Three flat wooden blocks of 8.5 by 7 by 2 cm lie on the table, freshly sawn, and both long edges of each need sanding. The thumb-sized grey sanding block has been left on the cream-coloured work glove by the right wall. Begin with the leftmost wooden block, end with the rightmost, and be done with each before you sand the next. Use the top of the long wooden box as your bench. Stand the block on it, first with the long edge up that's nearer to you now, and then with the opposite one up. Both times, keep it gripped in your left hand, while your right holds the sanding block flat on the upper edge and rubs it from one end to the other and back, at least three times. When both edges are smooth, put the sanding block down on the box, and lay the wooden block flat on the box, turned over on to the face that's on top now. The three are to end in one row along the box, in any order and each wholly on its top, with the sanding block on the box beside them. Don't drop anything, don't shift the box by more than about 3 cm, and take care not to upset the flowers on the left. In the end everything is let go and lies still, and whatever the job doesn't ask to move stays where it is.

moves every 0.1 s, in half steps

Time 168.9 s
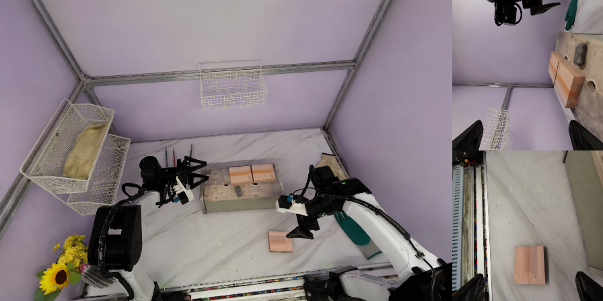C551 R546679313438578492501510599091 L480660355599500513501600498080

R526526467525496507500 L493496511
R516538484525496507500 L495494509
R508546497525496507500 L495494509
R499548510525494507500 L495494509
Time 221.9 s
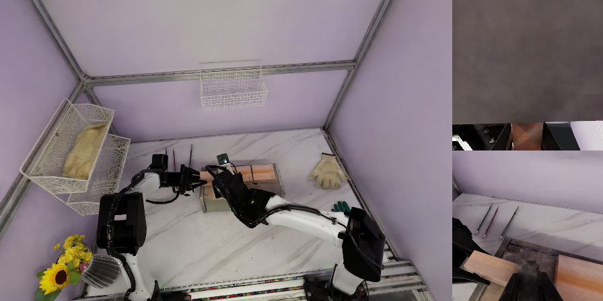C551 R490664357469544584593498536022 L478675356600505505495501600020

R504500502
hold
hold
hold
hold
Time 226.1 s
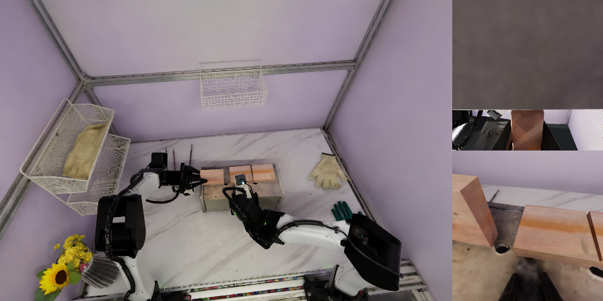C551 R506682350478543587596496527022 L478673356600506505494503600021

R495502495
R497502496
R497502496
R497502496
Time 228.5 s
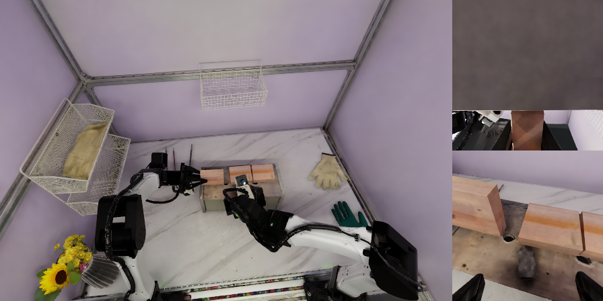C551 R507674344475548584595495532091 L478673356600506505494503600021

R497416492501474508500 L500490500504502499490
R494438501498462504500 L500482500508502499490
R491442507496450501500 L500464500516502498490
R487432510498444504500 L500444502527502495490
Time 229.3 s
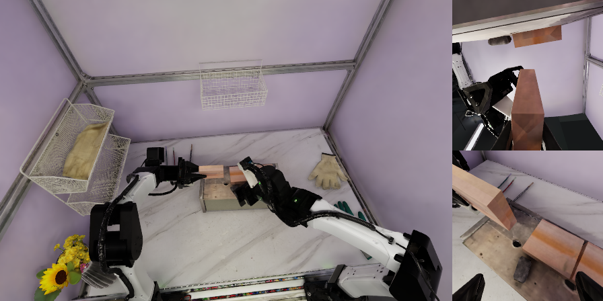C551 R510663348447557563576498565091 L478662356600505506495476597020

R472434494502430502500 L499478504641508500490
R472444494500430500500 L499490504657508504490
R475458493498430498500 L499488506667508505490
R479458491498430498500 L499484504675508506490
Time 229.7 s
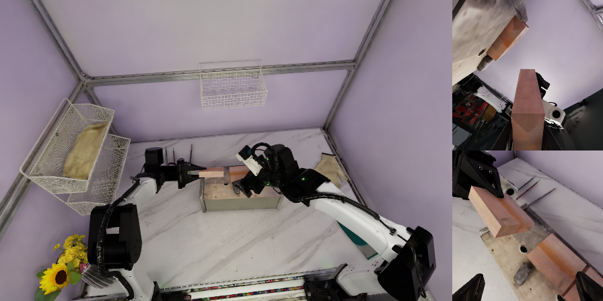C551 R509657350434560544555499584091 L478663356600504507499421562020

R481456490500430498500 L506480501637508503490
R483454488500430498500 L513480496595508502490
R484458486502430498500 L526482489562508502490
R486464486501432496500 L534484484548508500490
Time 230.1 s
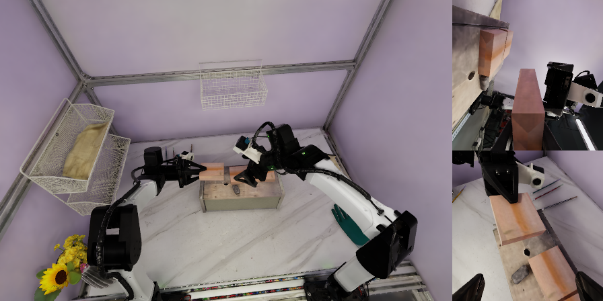C551 R507651353426563523529499596091 L479662355600503506501403524020

R491476479500446498500 L532488486536508501490
R485492476500460502500 L529490492530506500490
R483504472499470504500 L524490499524502501490
R476504483501476504500 L522490499522500501490
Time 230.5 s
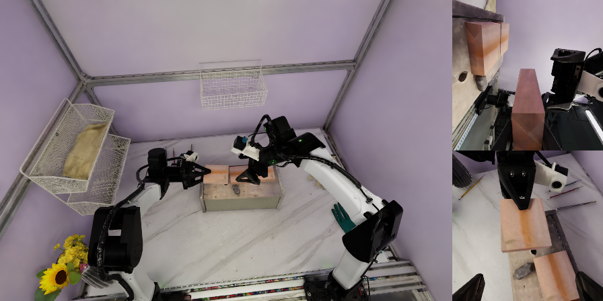C551 R507652352426566509513501599091 L483661352600502502502401515020

R473500493503480506500 L522490499520500501490
R472494496505484509500 L520490503520498503490
R470490494505484509500 L519490506518498502490
R468488496505484509500 L519492506518496502490
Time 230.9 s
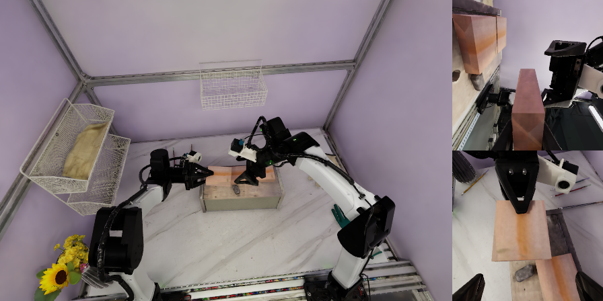C551 R505654352426567505508502600091 L485661351600502499502401511020

R470488498505486509500 L519492508518496502490
R476488497505488509500 L515494512516494502490
R480484496505490511500 L510496513516492502490
R482480496505490511500 L508496515514492502490
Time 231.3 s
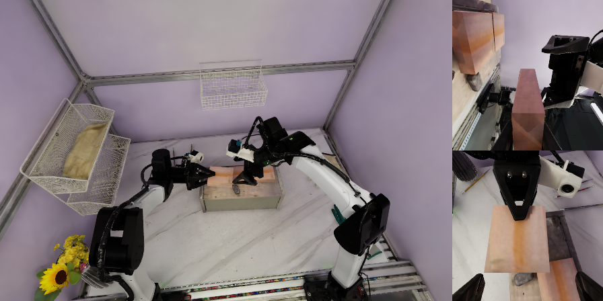C551 R503655352427568504506502600091 L487661350600502497502400509020

R484480496505490511500 L508496515512492502490
R484480496505492511500 L508494517512492502490
R484480498505492511500 L508496517510492503490
R486482498505494509500 L506498517508490503490
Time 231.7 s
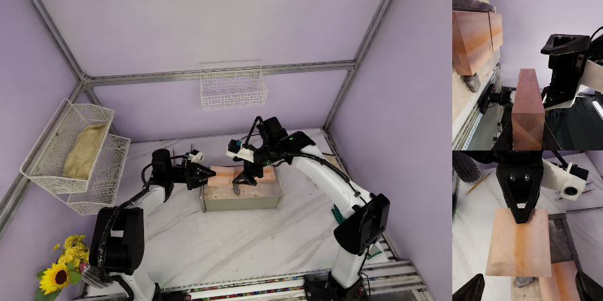C551 R503654351425566502504502600091 L487660349600501497502400506020

R488484500505494507500 L504500519506490503490
R492490503503498504500 L501500520504488502490
R496496503 L499500520504488502490
L500502518504488502490
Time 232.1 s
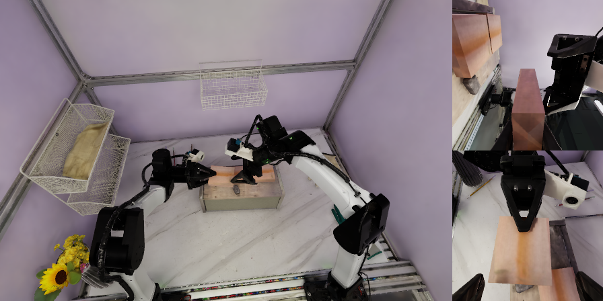C551 R501652351423564502502500600091 L488660350600502498502400503020

L500502516500490502490
R502504500 L501504510500494502490
R502504500 L499502506
R502504500
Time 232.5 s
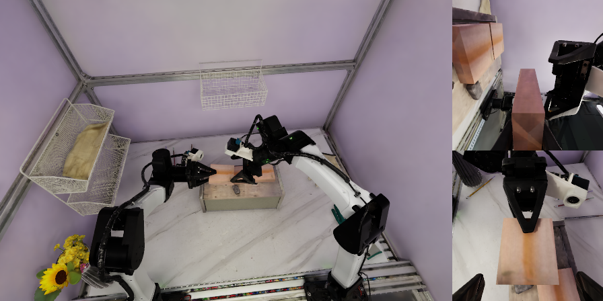C551 R501652351423564502502499600091 L488660352600503501503400503020

R502506500
R502504500
R502504500
R502504500
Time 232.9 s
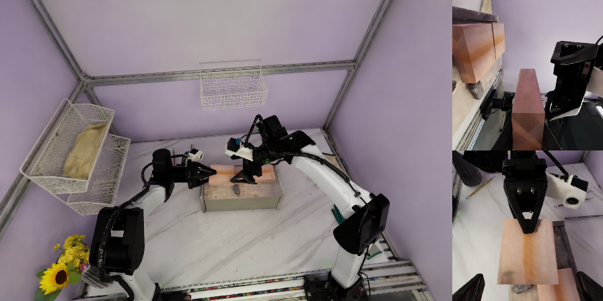C551 R501652351423564502502499600091 L488661352600503501503400504020

R502504500
R502504500
R502504500
R502504500
R496510499
R490514499
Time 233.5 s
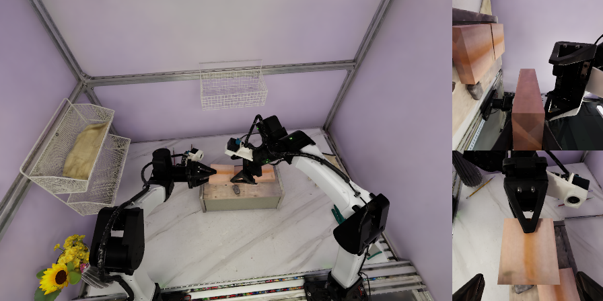C551 R501653351423564502502500600091 L488660352600503501503400503021

R480522499
R472522500
R473520505
R477518509
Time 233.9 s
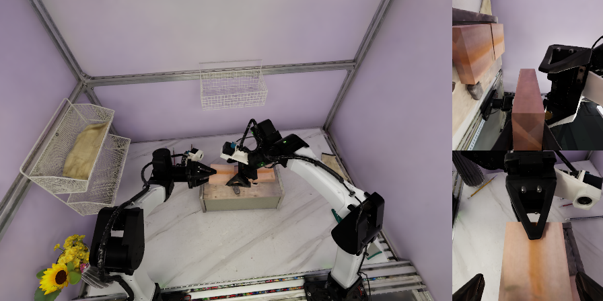C551 R497656350423564500501501600091 L488660352600503501503400503021

R483514510
R485514510
R485514508
R483514508
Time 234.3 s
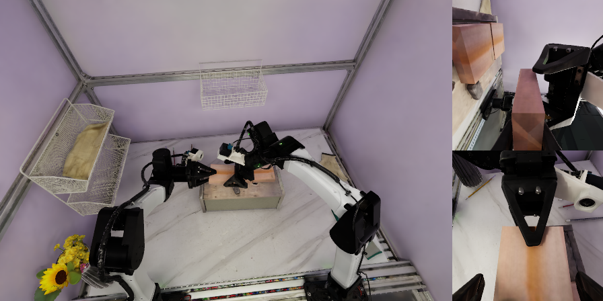C551 R495658350423564501502501600091 L488660352600503501503400503021

R483514508
R489510507
R493508507
R497504508
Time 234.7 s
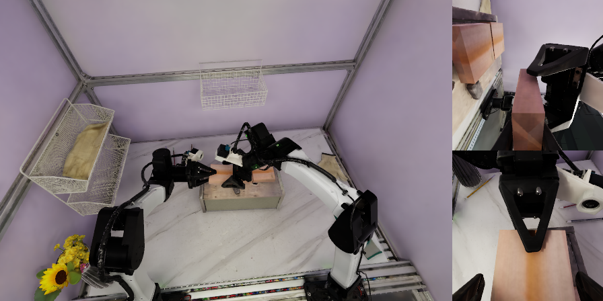C551 R493659351423564501502501600091 L488660352600503501503400503021

R499502508
R499502506
R499502506
R499502504
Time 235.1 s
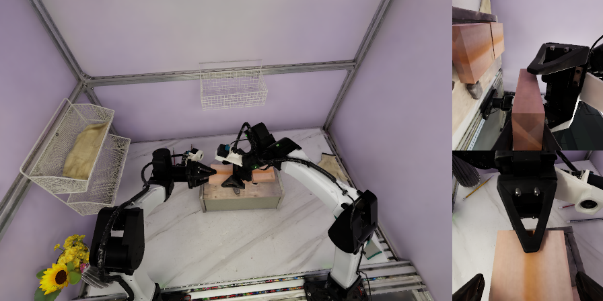C551 R493659351423564502502500600091 L488660352600503501503400503021

R499502504
hold
hold
hold
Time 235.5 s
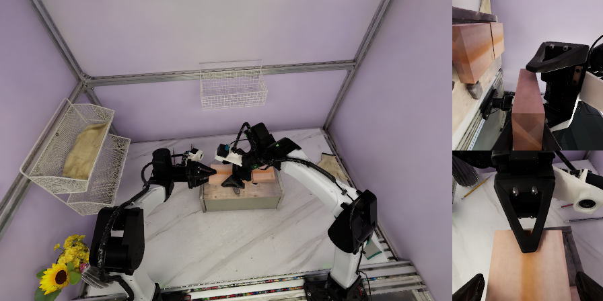C551 R493660351424564502503500600091 L488660352600503501503400503021

R500500498500500500460
R498500498500500500460
R500500498500500500460
R500500500500502500460
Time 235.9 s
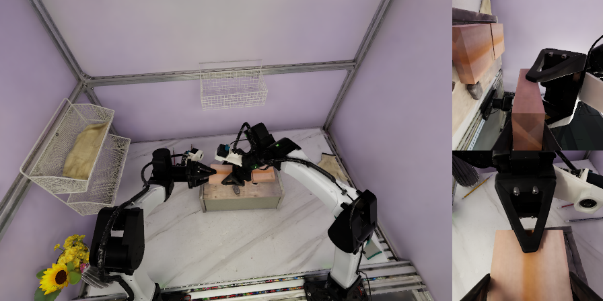C551 R493660351424564502503500600072 L488660352600503501503400503020

R500500500500502500460
R500500500500502500460
hold
hold
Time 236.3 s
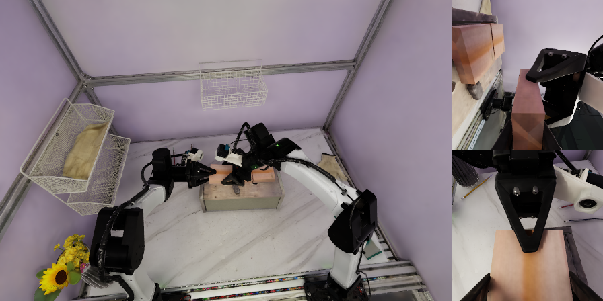C551 R493660351423564502503500600072 L487660352600503501503400503020

hold
hold
L502500500498500500540
L502500500498500500540
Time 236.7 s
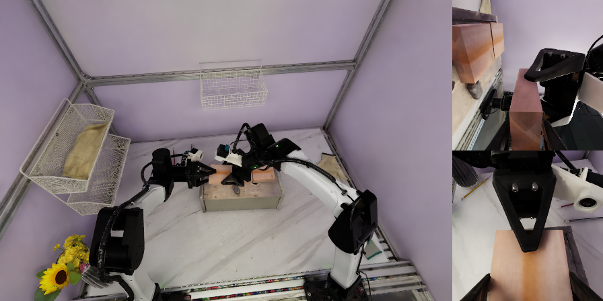C551 R493661351424565503504501600072 L487660352600503501503400504043

L502502500500500500534
R498486500 L502504500
R498484500503496504490 L502506500
R498484500503496504490 L502506500
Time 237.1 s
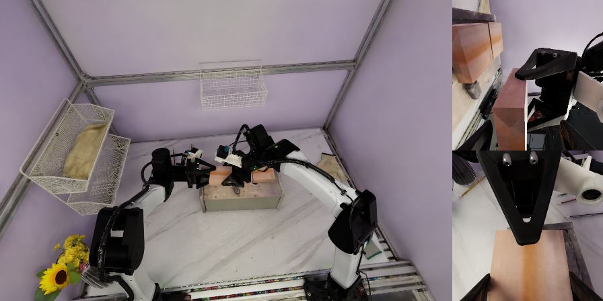C551 R493662351425566503505501600072 L488659352600503501502400503061

R498484500503496504490 L502506500
R498484500503496504490 L500506500
R498484500503496504490 L491506505498496500500
R498488498503496504490 L483504510498492500500
R499492496 L464504518498486500500
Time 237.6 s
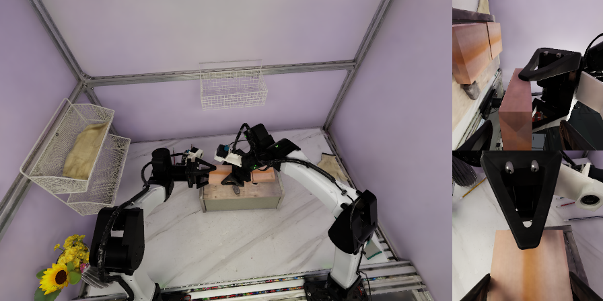C551 R493660351424565503504500600072 L487659352600502501502400502061

R498496498 L451506524498482500500
R495502505 L427508533496474499500
R490506513500496500490 L417506538496470498500
R483514526 L412506539496468498500
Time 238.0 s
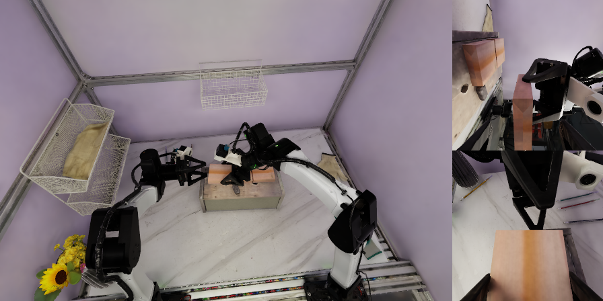C551 R492659352423564503502498600072 L477658356599502512501400502061

R476524533498494498490 L412504541496468498500
R480540530495494493490 L422506541496472498500
R477554539493492491490 L450512528494480497500
R472558547493492491490 L475518519492488497500
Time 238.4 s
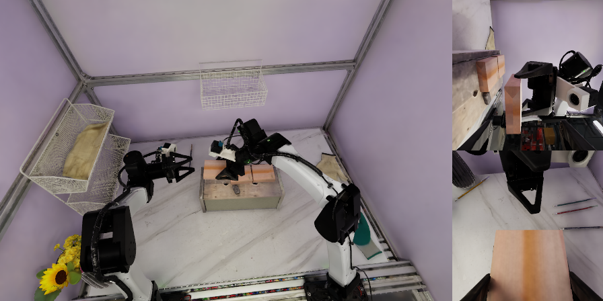C551 R487661358423563501498497600072 L466656360597501523501400500061

R476572545493492493490 L490524515492492499500
R490584531493494493490 L490528513490494499500
R502574514491496493490 L492530513490494499500
R507564507493498495490 L492528513490494499500
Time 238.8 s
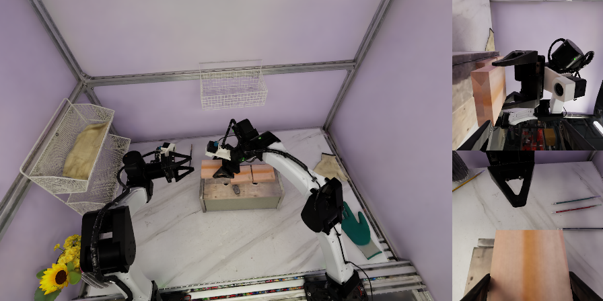C551 R484669363424565498495497600072 L466656361597500524501400500061

R508562503495498495490 L495526511490496499500
R508566503495500495490 L495524509492496499500
R510560503495500495490 L498516504
R507542505 L498508500
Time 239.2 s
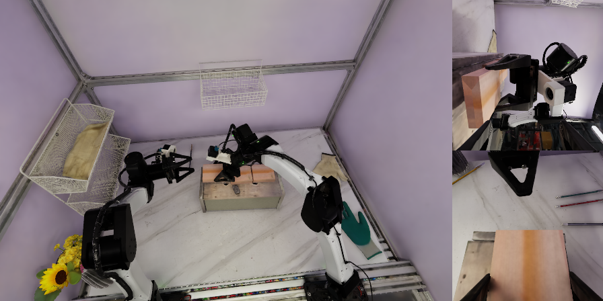C551 R485675363425566496494499600072 L466659362597501525500400504061

R505534505
R505534505
R506540501
R508542501
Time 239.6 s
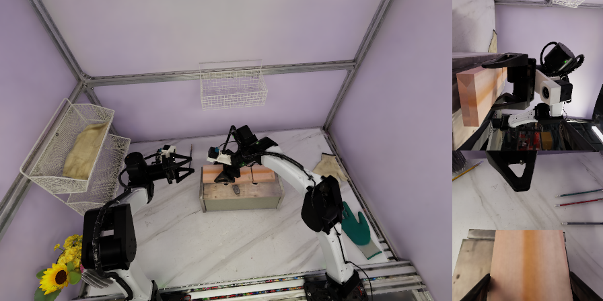C551 R485678364425566496494499600072 L466659362597501526500400504061

R508542501
R508532501
R508524503
R506518501
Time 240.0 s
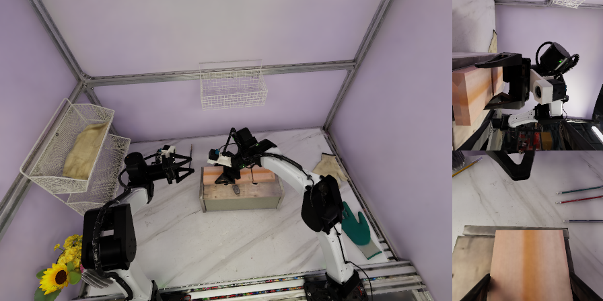C551 R485680364425566496494499600072 L466659362597501526500400504061

R506518501
R508518499
R508518499
R506516499
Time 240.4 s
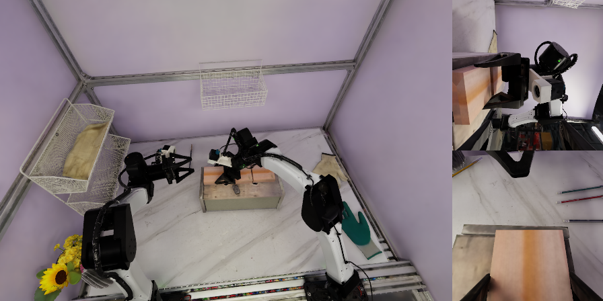C551 R485681364424565496494499600072 L466659362597501526500400504061

R506512499
R506512499
R504512499
R504514501
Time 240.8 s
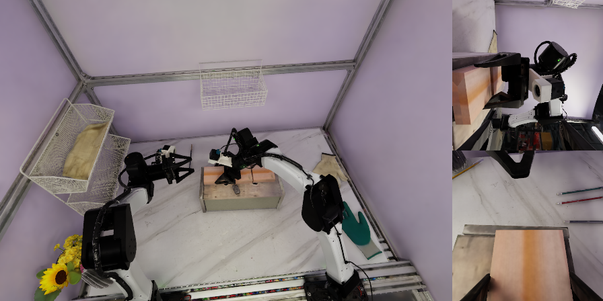C551 R485680364424564495493499600072 L466659362597501526500400504061

R504514499
R504512501
R504512501
R504512499
R504512501
R504512501
R504512499499502496519
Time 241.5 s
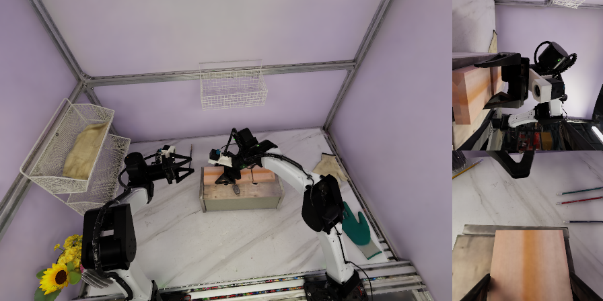C551 R485681364424564495493499600072 L466659362597501526500400504061

R504510499498502498519
R504510499498502498517
R498494500
R498494500
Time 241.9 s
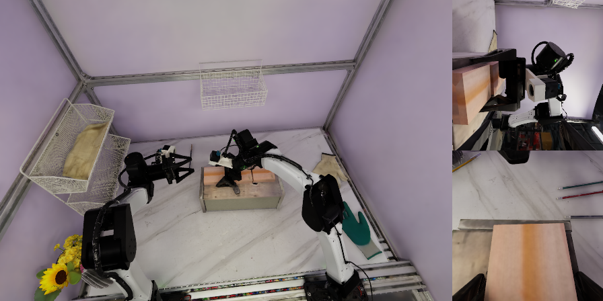C551 R486683364425566496494500600089 L466659362597501526500400504061

R498494500
R498482500
R498472500
R498450500
R496428499
R496398501
R496384501
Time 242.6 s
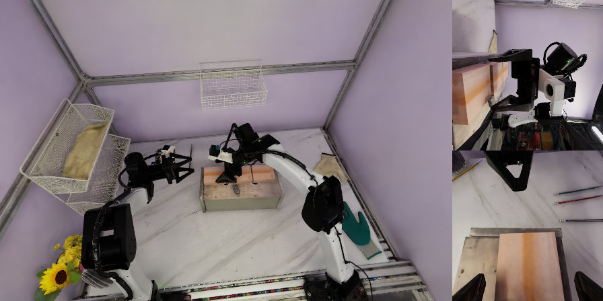C551 R486672364425566497495499600089 L466659362597501526500400504061

R526394489499500504500
R559412477496502499500
R587446469492504499500
R597444466
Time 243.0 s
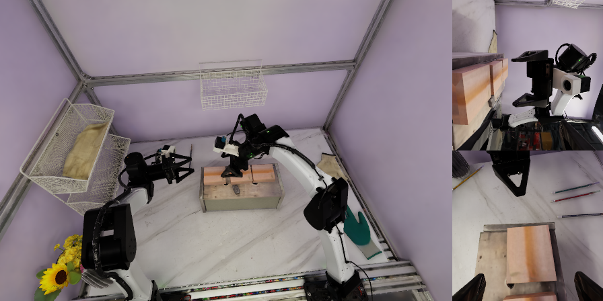C551 R495666364428569497500504600089 L466659362597501526500400504061

R591438463505500507500
R581434466513498512500
R575442465512496514500
R573448467512496514500
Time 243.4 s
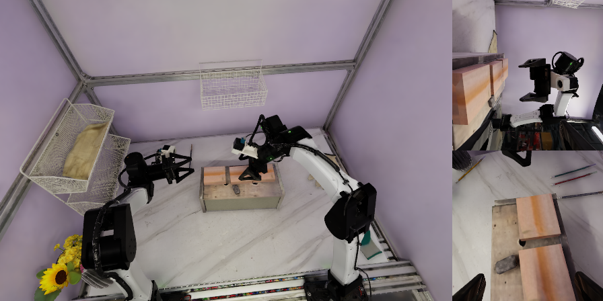C551 R510663359429571500505505600089 L466659362597501526500400504061

R572446471512496516500
R572446471512496514500
R573448467512496514500
R573450465512494514500
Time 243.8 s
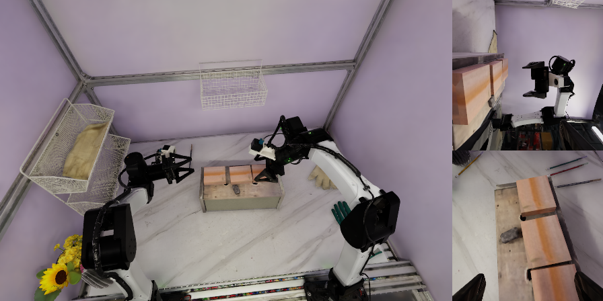C551 R524661357429570503509504599089 L466659362597501526500400504061

R573452461510494513500
R571452463510494513500
R572456461510494513500
R572456459510494513500
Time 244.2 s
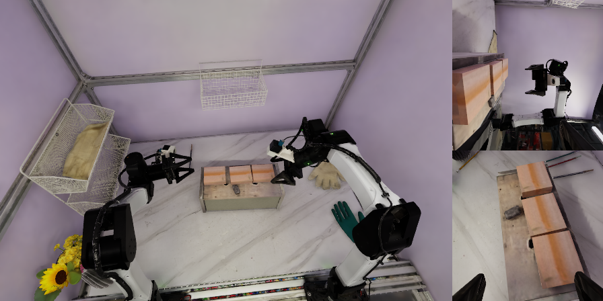C551 R539660354429570506512504599089 L466659362597501526500400504061

R566458460510494513500
R541460465511492511500
R530462468509490511500
R524462469509490511500
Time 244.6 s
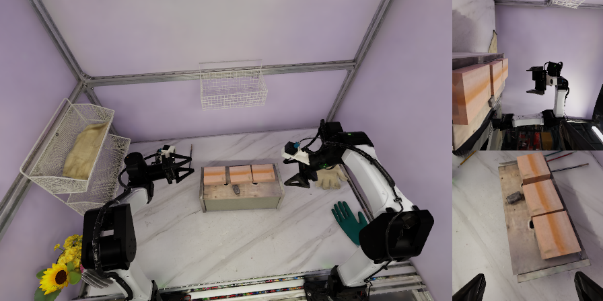C551 R548659351429570508513503599089 L466659362597501526500400504061

R524462471508492513500
R523462477508494513500
R513460475511494511500
R507460477511494511500
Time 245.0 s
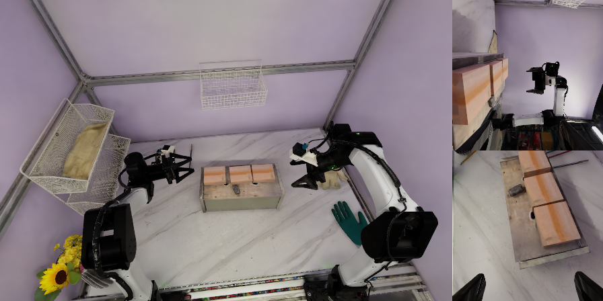C551 R554658350428569508514503599089 L466659362597501526500400504061

R505460478511494511500
R506462481511496511500
R506464483509496511500
R504464482509496511500
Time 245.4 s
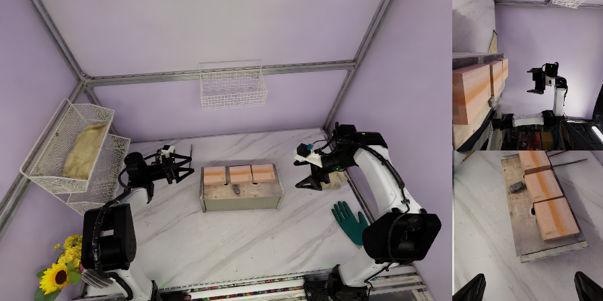C551 R557658349429570508514503599089 L466659362597501526500400504061

R498464484509494511500
R492464485511494511500
R487464488511494511500
R487464490511496511500
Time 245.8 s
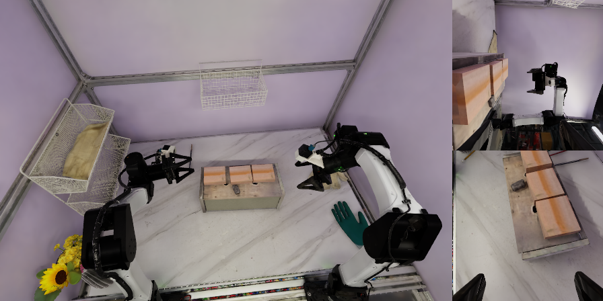C551 R558658348429570508514503599089 L466659362597501526500400504061

R487464490510496513500
R487464490510496513500
R489468491509496511500
R493478493505498507500
